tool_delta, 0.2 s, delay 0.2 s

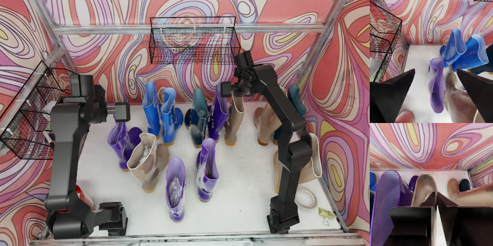R 236 597 671, 8 80 60, 100 -8 -2, 2. L -274 525 492, -2 71 71, 100 0 4, 86. Camera 874, -1 77 64, 100 1 0

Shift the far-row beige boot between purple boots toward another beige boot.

R516516504505501495498 L500500500500500500499
